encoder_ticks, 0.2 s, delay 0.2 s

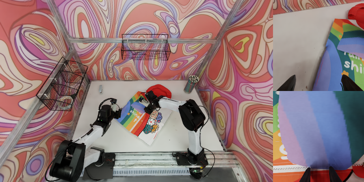R joints 35 118 79 -31 -6 -14, 364 -32 27, 22 27 -94, 77 -64 0, 27. L joints -15 68 22 16 4 3, 333 211 122, 83 -27 -49, -31 -95 0, 66. Camera -126 66 878, 64 -1 -77, -1 -100 0
2448,3393,2946,1696,1979,1884,27,1882,2817,2304,2226,2093,2078,66

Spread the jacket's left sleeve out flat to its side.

2448,3393,2946,1696,1979,1884,19,1882,2817,2304,2226,2093,2080,67
